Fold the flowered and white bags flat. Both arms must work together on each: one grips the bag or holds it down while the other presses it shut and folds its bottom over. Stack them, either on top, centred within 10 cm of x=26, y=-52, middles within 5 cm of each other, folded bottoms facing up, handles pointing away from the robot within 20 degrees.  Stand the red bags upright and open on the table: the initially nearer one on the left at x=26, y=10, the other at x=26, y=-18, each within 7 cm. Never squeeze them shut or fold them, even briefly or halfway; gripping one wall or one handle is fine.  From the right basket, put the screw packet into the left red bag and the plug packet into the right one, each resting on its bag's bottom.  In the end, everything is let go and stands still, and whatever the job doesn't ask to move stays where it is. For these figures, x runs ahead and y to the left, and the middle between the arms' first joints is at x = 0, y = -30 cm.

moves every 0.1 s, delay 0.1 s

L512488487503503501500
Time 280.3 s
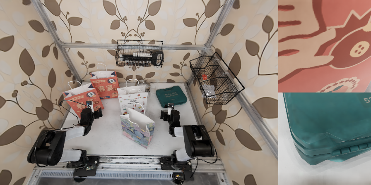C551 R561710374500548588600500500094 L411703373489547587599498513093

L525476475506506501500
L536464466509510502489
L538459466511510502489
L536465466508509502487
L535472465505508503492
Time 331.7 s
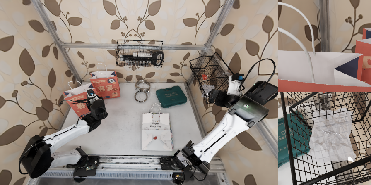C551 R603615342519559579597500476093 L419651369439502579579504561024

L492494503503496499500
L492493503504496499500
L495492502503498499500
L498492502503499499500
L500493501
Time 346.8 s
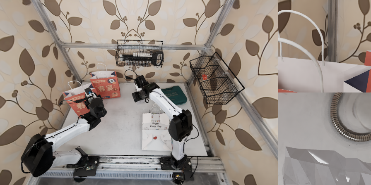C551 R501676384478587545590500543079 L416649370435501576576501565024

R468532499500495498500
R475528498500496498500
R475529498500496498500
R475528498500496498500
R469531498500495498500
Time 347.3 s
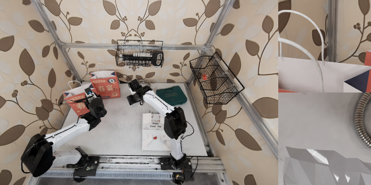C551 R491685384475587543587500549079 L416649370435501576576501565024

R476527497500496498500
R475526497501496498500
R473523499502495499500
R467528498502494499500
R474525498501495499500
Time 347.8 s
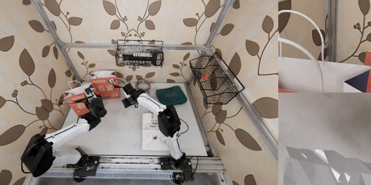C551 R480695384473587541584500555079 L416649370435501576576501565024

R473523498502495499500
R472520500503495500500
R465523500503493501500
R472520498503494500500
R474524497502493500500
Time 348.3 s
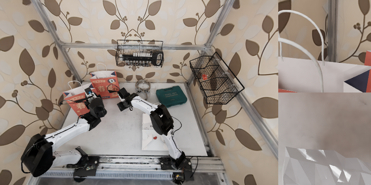C551 R469706383470587539580500560079 L416649370435501576576501565024

R473524497503493500500
R467528498503492500500
R473523497502493500500
R479523496502494500500
R486521497502495500500
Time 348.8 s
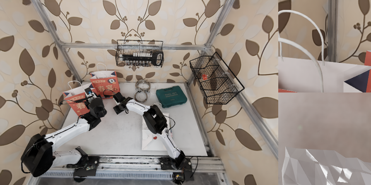C551 R460716383468587538576500565079 L416649370435501576576501565024

R489520499502496500500
R493524497501496499500
R496520495500496498500
R498514494500497498500
R499511494500497498515
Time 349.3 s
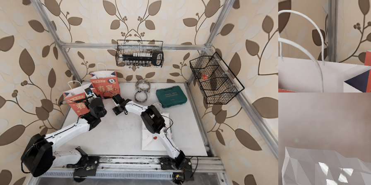C551 R457721384466585540575500566079 L416649370435501576576501565024

R500511493500497497515
R501512492499497497510
R502513491499497496500
R502511492499498497500
R501508495
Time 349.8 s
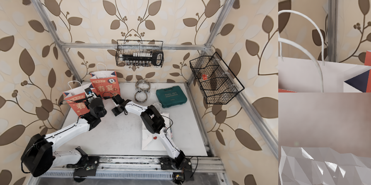C551 R457722383465585539574499567093 L416649370435501576576501565024

R505504494505501504500
R509502490511502510500
R515501485515503514500
R516499484517504515500
R513499487517505514500
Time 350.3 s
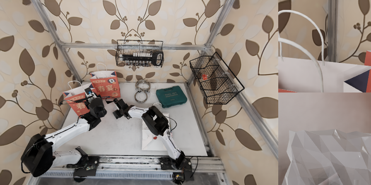C551 R458723380455575549574500567093 L416649370435501576576501565024

R511499491515505513500
R510499493513505510500
R509499495508504506500
R510500494506503504500
R511501493506503504500
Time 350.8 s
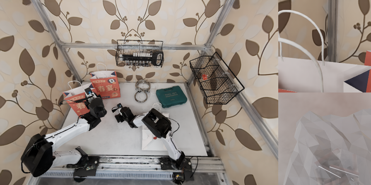C551 R461722376446556564577500564093 L416649370435501576576501565024

R512502492507503505500
R512502493507504505500
R510502495505504504500
R507502498503503502500
R505502501502503501500
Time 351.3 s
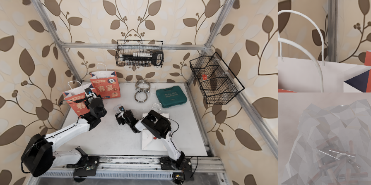C551 R463722373444546569577500563093 L416649370435501576576501565024

R504502502
R504502502
R504502502
R504503502
R504503502
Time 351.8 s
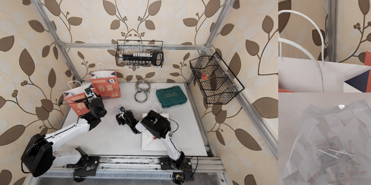C551 R463722373444544570578500563093 L416649370435501576576501565024

R504503501
R503502501
R502503500
R502503500
R502503500
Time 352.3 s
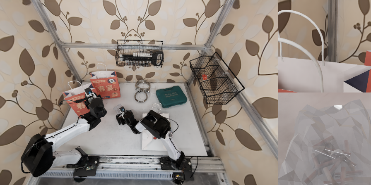C551 R464722373445543571579500562093 L416649370435501576576501565024

R502502500
R502502500
R502502500
R501502500
R501502500
R501502500
R501502500
R501502500
R501502500 L489502510
R501502500 L478503520501500500500
R501502500 L474502524
R501502499 L480500524502502499500
R500501501 L489495521503504499500
R501500504 L491493520503504499500
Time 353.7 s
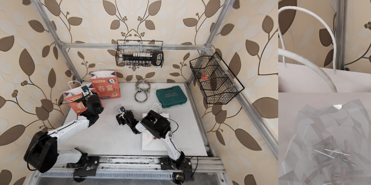C551 R464722373445544571579500562093 L407652376432501574574502568024

R500500504 L495494514503503499500
R499500502 L499495509502503499500
R499501502499499499495 L502495505502503500495
R499500502499499499495 L501495503502502500495
R499500502499499499490 L500496503502501500490
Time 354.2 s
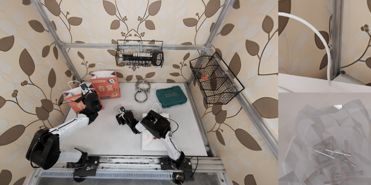C551 R464722373445544571579500562090 L405651380434501575575501566021

R500500502500499499490 L500496502502501500490
R500501501500499499490 L500497502501501500492
R501500501500500499490 L500498502501500500494
R501500501500500499490 L500499501500500500495
R502500501500500499490
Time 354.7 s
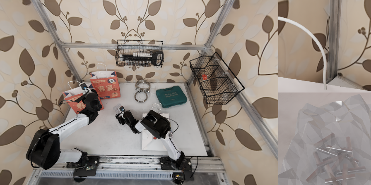C551 R463722373444544570578500562073 L406650381435500576576500565004

R502500501500500499490
R502501501500501500490
R502500501500501500490
R502500501500501500490 L499500499499500500505
R502501501500501500490
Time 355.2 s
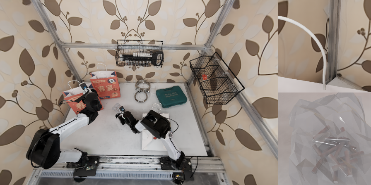C551 R463722373444545570578500563054 L406650381435500576576499565003

R502500501500501500490
R502501500500501500490
R501501500500500500490
R501501500500500500490
R501501500500500500490
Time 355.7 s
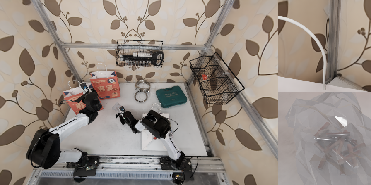C551 R463722373444545570578500562036 L406650381435500576576500565003

R500501499500500500490
R500501499500500500490
R500501499500500500490
R500501498500500500490
R499500498500500500491
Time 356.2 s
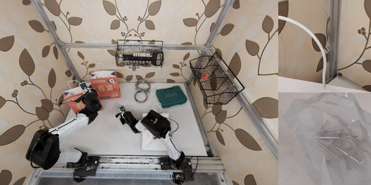C551 R464722374445544571579499562017 L405650381435501576576500565003

R499500498499500500493
R499501499499499500494
R499500498499499500495
R499500498
hold
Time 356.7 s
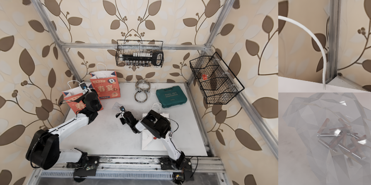C551 R464722374445544571579499562000 L405650381435501576576500565003

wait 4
R501490499
R503479499
R508470501493498504500
R510461504488496509500
R511454508484496515500
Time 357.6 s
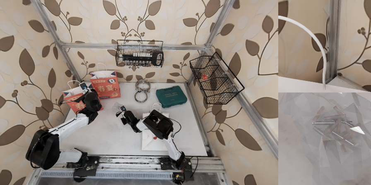C551 R468722372447552567578500562000 L405650381435501576576500565003

R508447508483496520500
R507444505483496523500 L500491500
R506443502484497524500 L500481500
R509441501484498525500 L509476497498504506500
R511439501485499526500 L519473495496509511500
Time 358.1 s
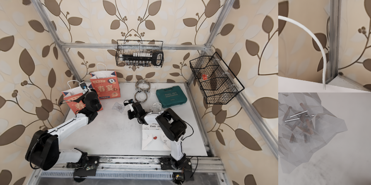C551 R480713374441562553579528555000 L405649381435501576576502565003

R503447501492498522500 L518478496497508510500
R504446500493499521500 L523483496496511512500
R507445499493500521500 L525490495495512514500
R505446500496499520500 L523492495496511512500
R509439504497501522500 L525490494497512512500
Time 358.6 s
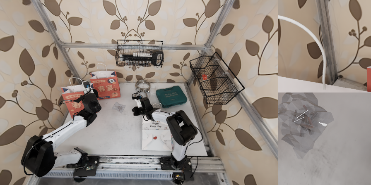C551 R489704373433561543575552542000 L411644378443498582581518556003

R510437503497501522500 L525489494497512513500
R508441501498500520500 L524491494498512512500
R509437500498500521500 L525492492498512512500
R510436498498499522500 L527492491497513513500
R508441498499499521500 L525492492498512512500
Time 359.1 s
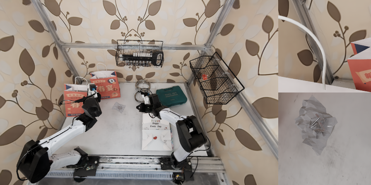C551 R498693372427555540567569528000 L419643374455496589583535544003

R509438495498498522500 L526494491498512513500
R508436491497497523500 L528498490497513514500
R505441492499496520500 L526499492497512512500
R503438489498495521500 L528499490498513513500
R500437486497492522500 L530502488497514516500
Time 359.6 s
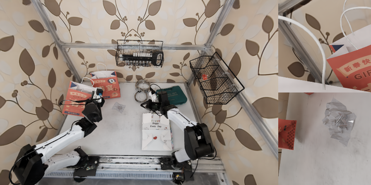C551 R505681368419546536553584513000 L427644370469495595581551529003

R496436482495489523500 L536510485495516518500
R492435481495487523500 L538512485496517519500
R484437479495484522500 L538516486496516520500
R480440478495482520500 L539521486496516520500
R478446478495481518500 L539521487497516519500
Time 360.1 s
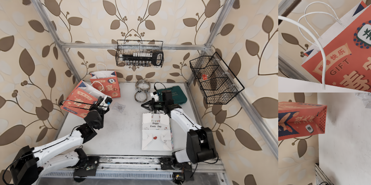C551 R505671361408534521534594496000 L440651363488498599569572509003

R477452480495481517500 L538520488498516518500
R479461485499484514500 L527511493500511512500
R479466485497484513500 L528514494499511512500
R480464485497484513500 L531516493499512512500
R483464489500486512500 L528513494499511510500
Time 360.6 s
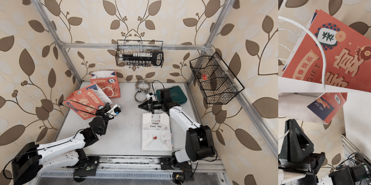C551 R500665355403523502522596481000 L450661359504504600551586495003

R486462490500487513500 L527513494499511510500
R489462491500489513500 L525509495499510508500
R489462492501489513500 L526511494499510508500
R490465493504490512500 L521509496499509506500
R492472494507492510500 L518507496499508506500
